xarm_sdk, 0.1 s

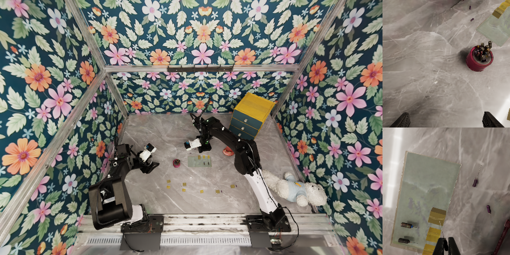R 376 10 66, -11 20 -97, 97 25 -5, 4. L 300 282 95, 47 -57 -67, -73 -68 6, 70. Camera -113 62 906, 63 0 -78, 0 -100 -1
right.set_servo_cartesian([376.0, 10.4, 65.8, -176.8, -12.6, 103.9])
right.set_gripper_position(40)
left.set_servo_cartesian([299.8, 281.9, 94.7, 174.9, -47.6, -43.4])
left.set_gripper_position(646)

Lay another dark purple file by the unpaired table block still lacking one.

right.set_servo_cartesian([351.9, 18.8, 88.8, -177.6, -9.9, 90.8])
right.set_gripper_position(0)
left.set_servo_cartesian([296.6, 255.3, 87.3, 172.0, -54.0, -55.2])
left.set_gripper_position(650)
